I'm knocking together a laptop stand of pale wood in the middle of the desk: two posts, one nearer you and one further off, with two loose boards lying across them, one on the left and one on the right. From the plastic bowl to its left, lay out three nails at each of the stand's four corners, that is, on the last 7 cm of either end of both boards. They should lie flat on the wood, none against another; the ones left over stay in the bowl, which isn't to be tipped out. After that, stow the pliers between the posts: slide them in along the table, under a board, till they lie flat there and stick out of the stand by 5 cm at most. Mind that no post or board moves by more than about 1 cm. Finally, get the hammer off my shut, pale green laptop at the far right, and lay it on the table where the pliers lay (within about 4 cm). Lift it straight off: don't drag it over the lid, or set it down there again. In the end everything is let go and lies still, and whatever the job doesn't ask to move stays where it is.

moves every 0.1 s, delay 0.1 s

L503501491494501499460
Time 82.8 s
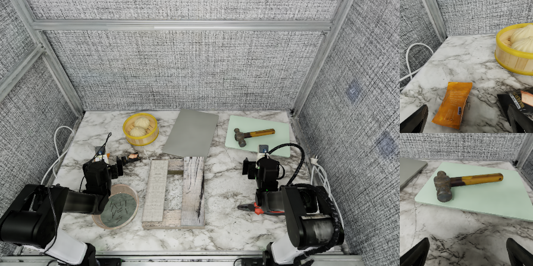C550 R562700382506542590600495495093 L402697378468533589595518527092

L507502481487503497460
L513503464476505494460
L520505451468508492460
L525514439458509491469
L526526429449510491488
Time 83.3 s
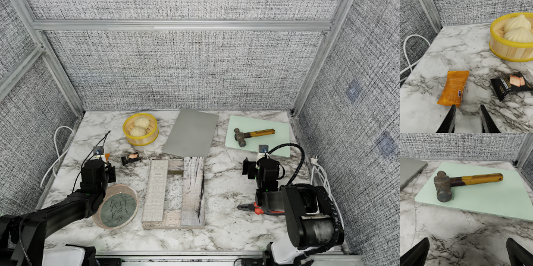C550 R562700382506542590600495495093 L406692368476551582597516518014

L525534420443510491500
L524535413441510491500
L523529410444510491500
L523522411446509490500
L519516423454508492500
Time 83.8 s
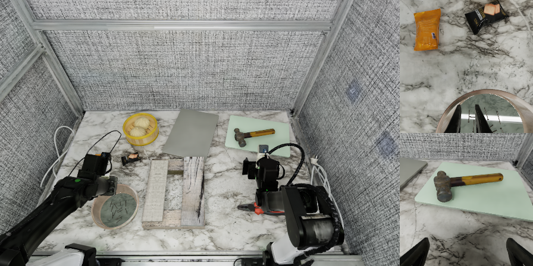C550 R562700382506542590600495495093 L416699345493592540600509496013

L516511435462506493500
L510505455475504495500
L506500471485502497500
L503498484492501499500
L502496491496501499500
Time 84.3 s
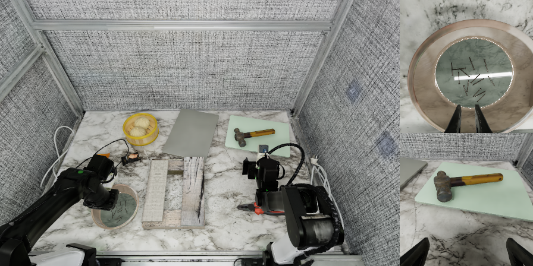C550 R562700382506542590600495495093 L419702330500599511600501490013

L502496494497501500500
L501496495
L501497497
L500499497
hold
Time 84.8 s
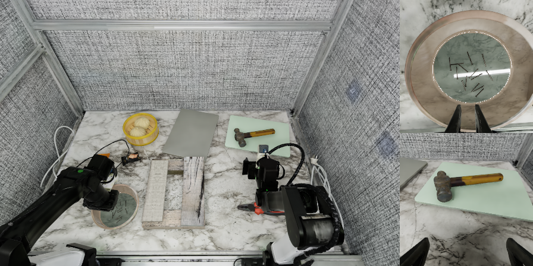C550 R562700382506542590600495495093 L420701329500600508599501490013

hold
hold
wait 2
L506506507501494500505
L511513514502488500505
L518523524504479500500
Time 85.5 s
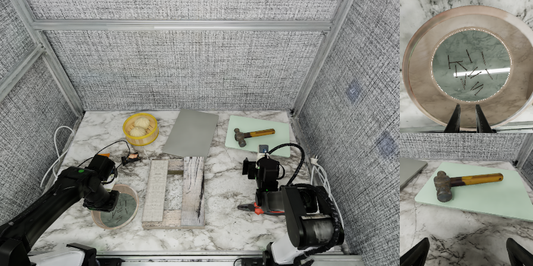C550 R562700382506542590600495495093 L421702329500600507600501492018

L523530532507471500500
L518532530509473499500
L511533524511477498500
L501522516510484499500
L498512511508490500500
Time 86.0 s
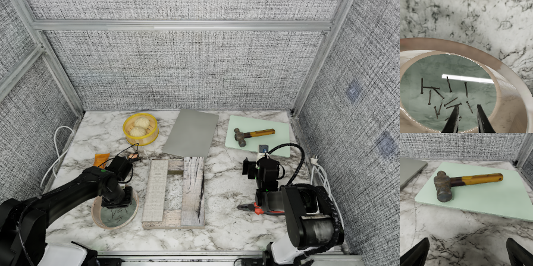C550 R562700382506542590600495495093 L428713336499599511599499515018

L498504509506494501500
L497504505503497502500
L495504501502498502500
L494505500501498502500
L495504499
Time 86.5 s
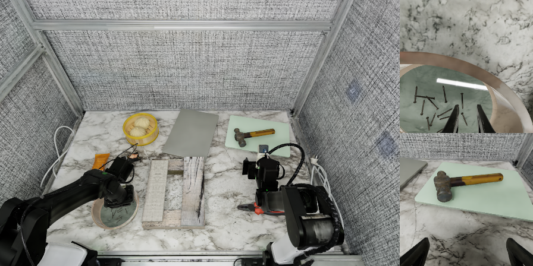C550 R562700382506542590600495495093 L429714338500599516598497521018

L496502500
L498501501
hold
hold
hold
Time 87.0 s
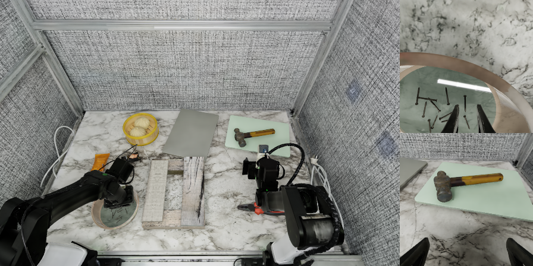C550 R562700382506542590600495495093 L428714339498599517598498521018

hold
L499502499498500501500
L499504499
L499506499497500501500
L500505500497500501500
L500505501497500501500
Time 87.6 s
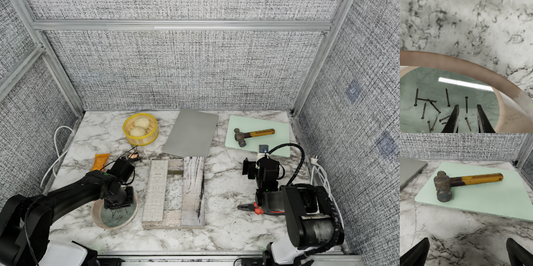C550 R562700382506542590600495495093 L428716338497599514598500521018

L501505502497501501500
L501505502497501501500
L501505502
L501505502
L501506502
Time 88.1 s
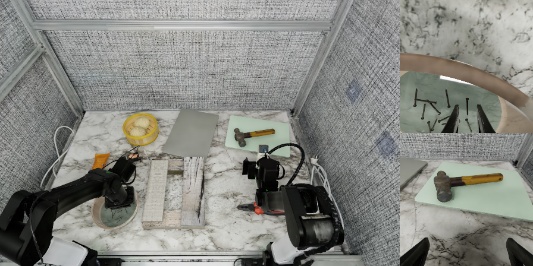C550 R562700382506542590600495495093 L428717338496599511598502521018

L501506502
L501506502
L501506502
L501505502
L501505502
L501506502
L501506502
L501505502
L501505502
L501506502
L501506502
L501506502
L501505502
L501506502499500500482
L501506502499500500482
L498506500499500502494
L498506499
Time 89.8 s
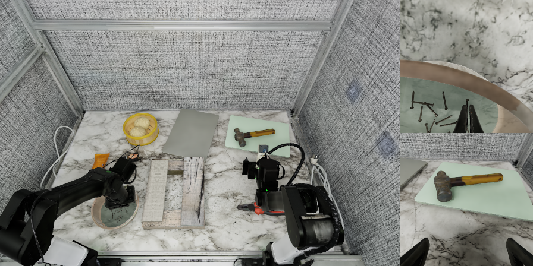C550 R562700382506542590600495495093 L429717338497599511598501521001

L498496499
L498486499501500501500
L497470498501502501500
L497454498502503500500
L514443494503507499500
L530441486502510499500
L550460474499512500500
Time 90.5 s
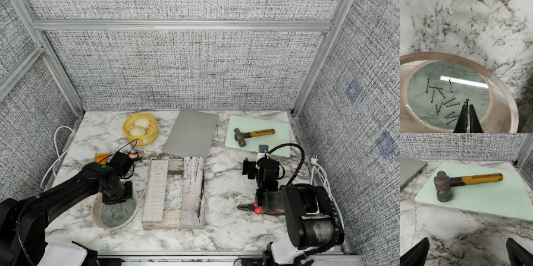C550 R562700382506542590600495495093 L432703339497599515599500516001

L561478467497510501500
L559492468497506501500
L555498474498503501500
L537506485501499499500
L523511493503497496500
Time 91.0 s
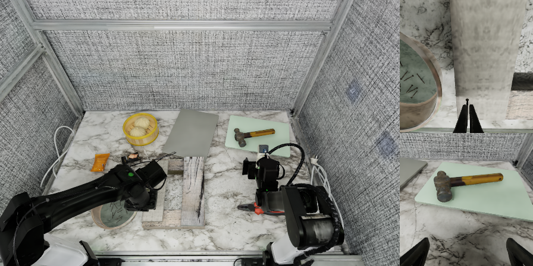C550 R562700382506542590600495495093 L456701327498599513600502498001

L510507499503496496500
L504503501503496497500
L503497503502498498500
L502497502
L500497500
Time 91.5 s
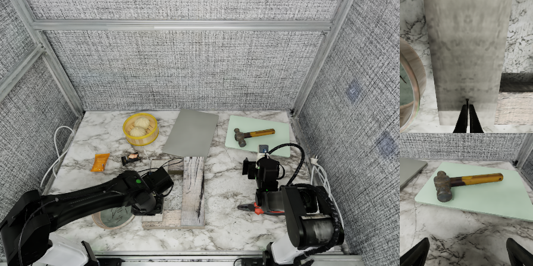C550 R562700382506542590600495495093 L458704327500599515600500502001

L500497499
L500497499
L500497499
L500497499
L500497500
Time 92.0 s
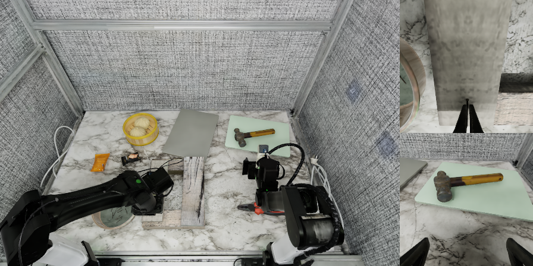C550 R562700382506542590600495495093 L458704327500599515600500502001

L501497500
L501497500
L501497500
L501497501
L501497501
L501497501
L501498501
L501499501
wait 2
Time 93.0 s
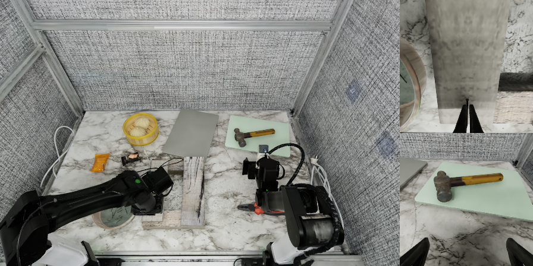C550 R562700382506542590600495495093 L458703327500599515600499502001

L502502501
L502504501499500501500
L502505501
L501506500
L500507499498500502514
L500508499498500503509
L500508499498500502506
L500507499
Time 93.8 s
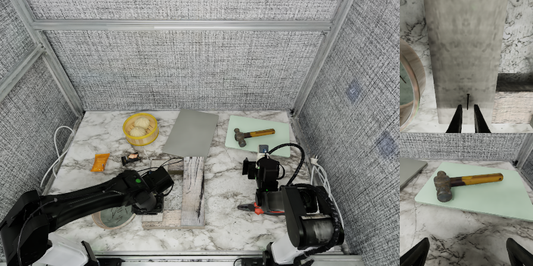C550 R562700382506542590600495495093 L459704328500599515600500502009

L498495500
L498483500
L480478503497491500509
L460478504495482500509
L436487503492472500506
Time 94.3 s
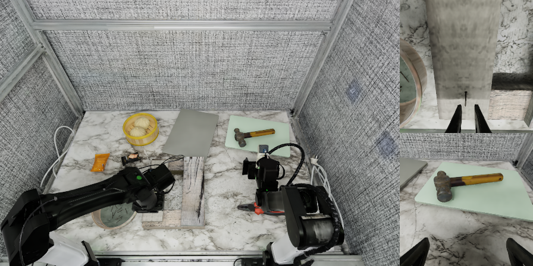C550 R562700382506542590600495495093 L458700329499599515600500505015

L425494502491467499500
L432511496490470498500
L443524492489474497500
L469538490491486496500
L489545493494494494500
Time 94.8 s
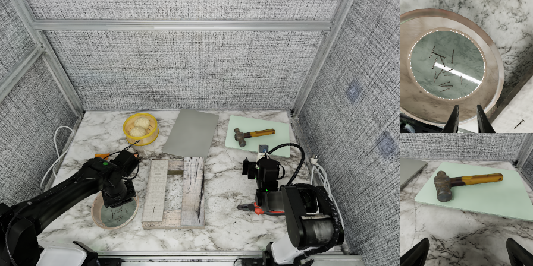C550 R562700382506542590600495495093 L429702331495600503588503548018

L503543497498500494500
L507539501499501494500
L508524503501501494500
L506513503501500495500
L504506501501500496500
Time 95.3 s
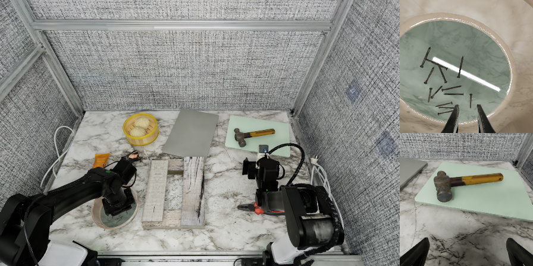C550 R562700382506542590600495495093 L430714330498600501588502548018

L502504499
L501505496
L500505495
L500504495
L500502497
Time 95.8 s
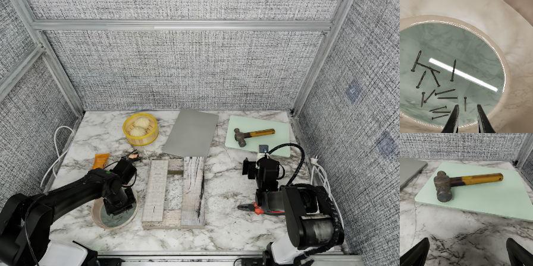C550 R562700382506542590600495495093 L430715331500600502588499548018

hold
hold
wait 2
L500503499498501501500
L501505499497501501500
L501507499496501502500
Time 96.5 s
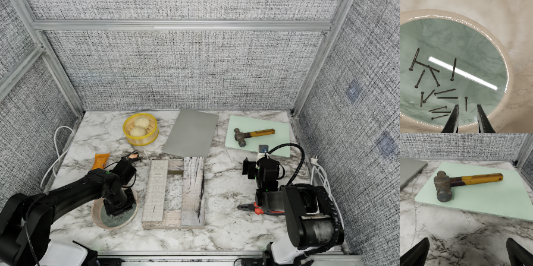C550 R562700382506542590600495495093 L430716330500600500588500548018

L501505501497501502500
L502504502
L501505501498501501500
L501505501
L501505501
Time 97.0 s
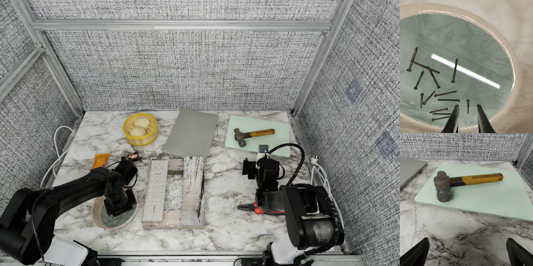C550 R562700382506542590600495495093 L430717330499600497588502547018

L501505500499500501482
L501505500499500501482
L498505499499500503494
L497505498498500503500
L497495498499500503500
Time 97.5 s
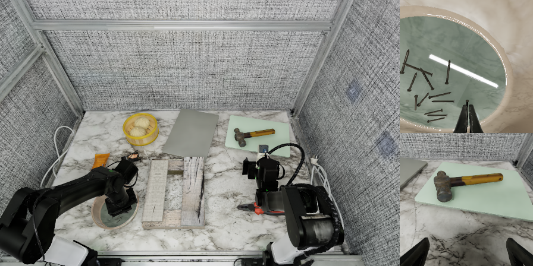C550 R562700382506542590600495495093 L432717331501600498588500547000

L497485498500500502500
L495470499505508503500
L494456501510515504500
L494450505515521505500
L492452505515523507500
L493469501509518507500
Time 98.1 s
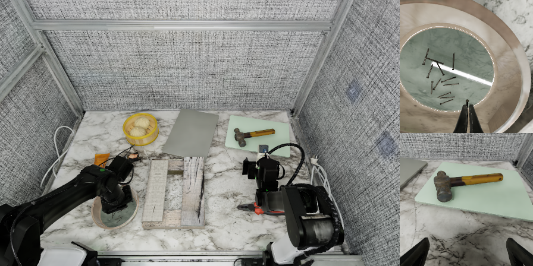C550 R562700382506542590600495495093 L430706331501600507593497537000

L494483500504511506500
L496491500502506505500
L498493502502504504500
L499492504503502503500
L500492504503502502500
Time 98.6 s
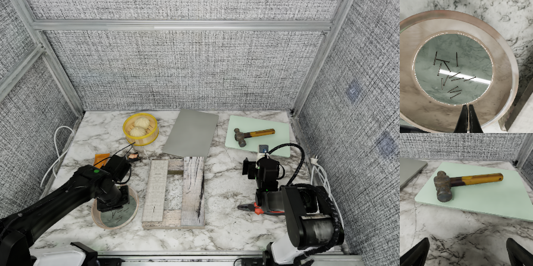C550 R562700382506542590600495495093 L429702330497599510597500525000

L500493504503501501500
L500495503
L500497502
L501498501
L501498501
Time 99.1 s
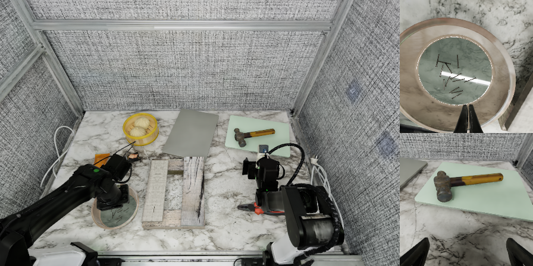C550 R562700382506542590600495495093 L428700331496599512597501524000

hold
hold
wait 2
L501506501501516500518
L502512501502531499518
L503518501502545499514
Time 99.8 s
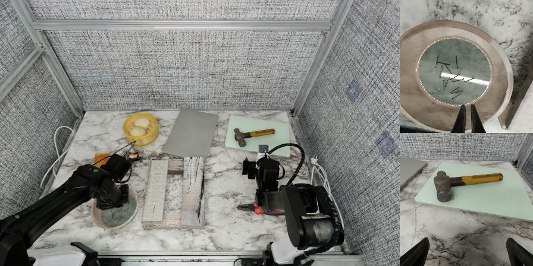C550 R562700382506542590600495495093 L429700332497599514598501518011

L504523500502552498500
L506523502502556498500
L508522503503558497500
L509521503504559496500
L509522503503560496500
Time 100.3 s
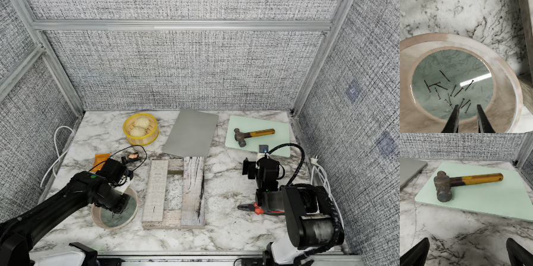C550 R562700382506542590600495495093 L428706332505599515591501459018

L509526501504547496500
L509529501505535496500
L508522499504521495500
L507513501503512495500
L506506503502506495500
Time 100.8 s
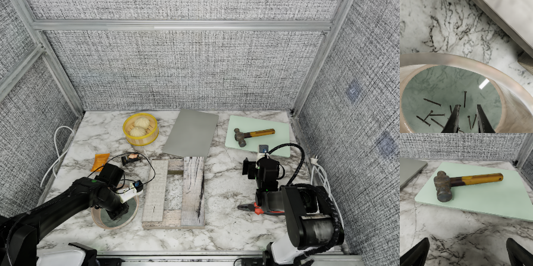C550 R562700382506542590600495495093 L430714332514598514562503422018

L505506500500504496500
L504507498499502496500
L504507496498501497500
L503506496498501497500
L502504497
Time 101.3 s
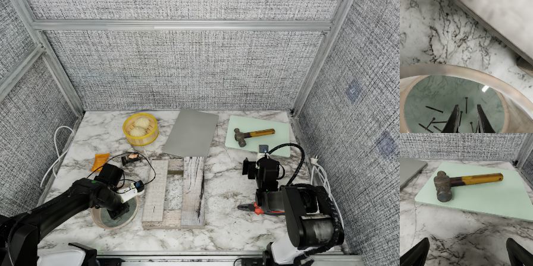C550 R562700382506542590600495495093 L431715332516598515560502420018

L501502499
hold
hold
hold
hold
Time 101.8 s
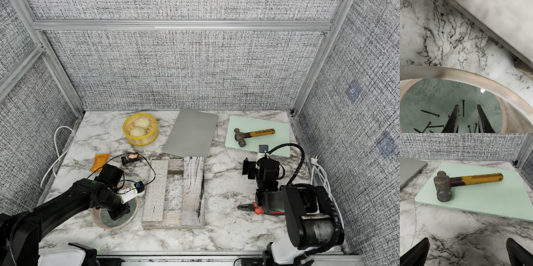C550 R562700382506542590600495495093 L431715332518597514559501419018

L497501502499498501500
L496501504499497501500
L496503504498497501500
L498503504498498501500
L499503504497499501500
L499504504497499502500
L499505504497499502500
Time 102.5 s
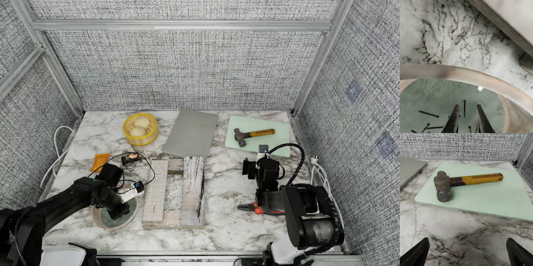C550 R562700382506542590600495495093 L430716332517598510561498421018

L499506503
L499506503
L499506503
L499506503500500501482
L499506503500500501482
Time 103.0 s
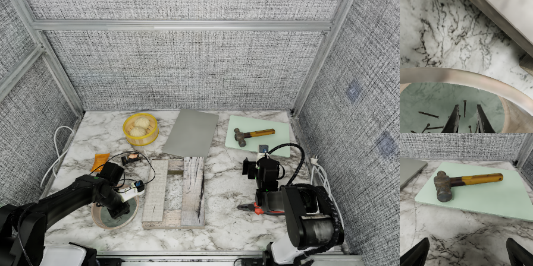C550 R562700382506542590600495495093 L430716333517598509561497421012

L500506500499500501494
L501506497
L501496498499500501500
L500485498500500500500
L499471498501492500500
L498457500502485500500
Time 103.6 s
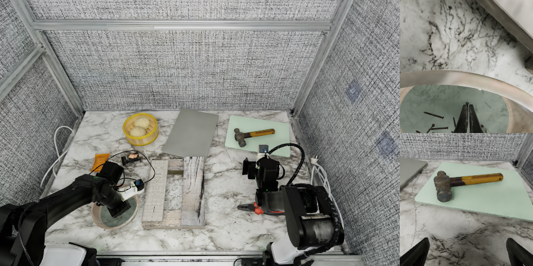C550 R562700382506542590600495495093 L430716333516598510562497421000

L498451502502479500500
L496454500500476501500
L495472495498482502500
L495485493497488503500
L496493494498493503500
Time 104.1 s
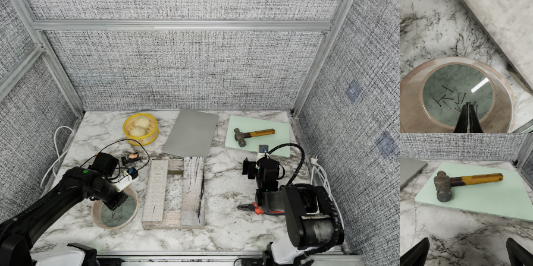C550 R562700382506542590600495495093 L429702335516598516576498435000

L497493497499496503500
L498493500501498502500
L499492502502499502500
L499493503
L500494502
